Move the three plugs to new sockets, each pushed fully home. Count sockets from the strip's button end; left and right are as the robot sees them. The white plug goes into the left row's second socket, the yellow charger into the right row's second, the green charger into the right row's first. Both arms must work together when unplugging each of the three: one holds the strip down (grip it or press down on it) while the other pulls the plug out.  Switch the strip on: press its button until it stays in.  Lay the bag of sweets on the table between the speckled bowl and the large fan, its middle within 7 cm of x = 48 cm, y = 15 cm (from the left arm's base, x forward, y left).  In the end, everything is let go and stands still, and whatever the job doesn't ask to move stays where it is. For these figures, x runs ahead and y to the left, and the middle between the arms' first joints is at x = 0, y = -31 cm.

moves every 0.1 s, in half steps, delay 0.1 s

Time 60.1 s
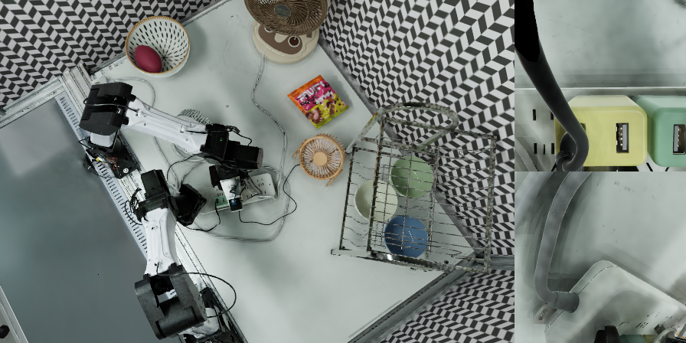C579 R461767278543588522544459580000 L484763285510592462403501478021

R498528470483500502500 L498508504
R498528470483500502500 L498506504
R498528470483500502500 L498506504
R498528470483500502500 L498506504
R498528470483500502500 L498506504
R498528470483500502500 L498506504
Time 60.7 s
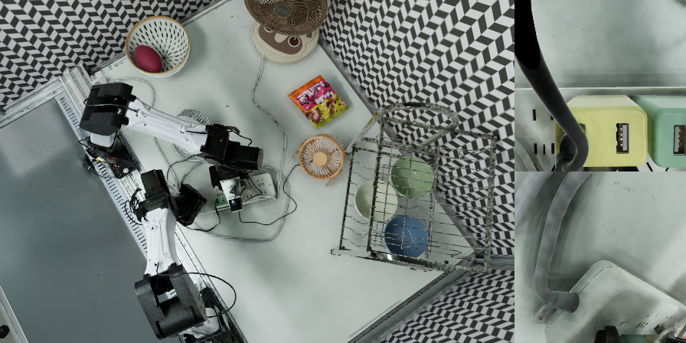C579 R461767278543588522544459580000 L484764285509592462402501478021

R498528470483500502500 L500488504502500496490
R498528470483500502500 L500468504501498494490
R498528470483500502500 L500468504501500494490
R498528470483500502500 L500470504501500494490
R498528470483500502500 L500472504499498493490
R498528470483500502500 L500476504498498495490
R498528470483500502500 L500480504498498495490
R498528470483500502500 L500484504498498495490
R498528470483500502500 L500484504498498495490
R498528470483500502500 L500484504498498495490
R498528470483500502500 L500484504498498495490
R498528470483500502500 L500484504498498495490
R498528470483500502500 L500484504
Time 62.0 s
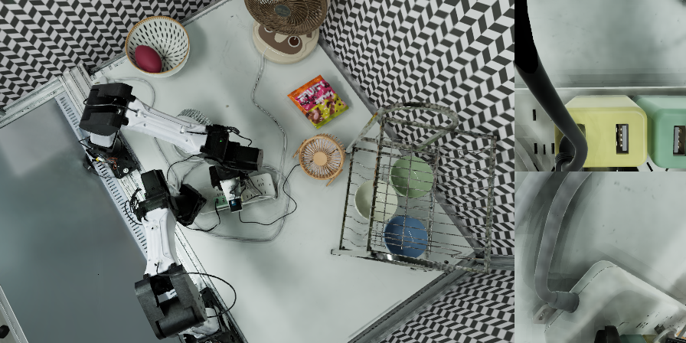C579 R461767278543588522544459580000 L484763285510592463402502478021

R498528470483500502500 L500484504
R498528470483500502500 L500484504
R498528470483500502500 L500486504
R498528470483500502500 L500490504
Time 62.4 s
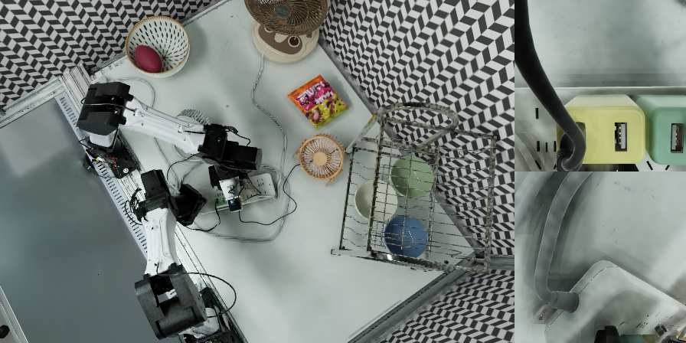C579 R461767278543588522544459580000 L484763285512592463403503478021

R498528470483500502500 L498496504
R498528470483500502500
R498528470483500502500
R498528470483500502500
R498528470483500502500
R498528470483500502500
R498528470483500502500
R498528470483500502500
R498528470483500502500
R498528470483500502500
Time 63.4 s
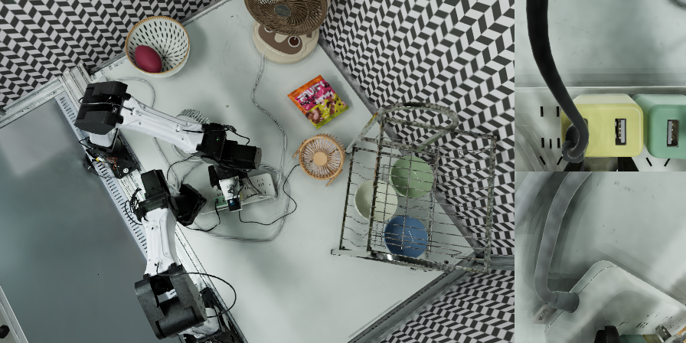C579 R461767278543588522544459580000 L484762285512592463403504478021

R498528470483500502500
R498528470483500502500
R498528470483500502500
R498528470483500502500
R498528470483500502500 L500494500
R498528470483500502500 L498488499
R498528470483500502500 L498490499
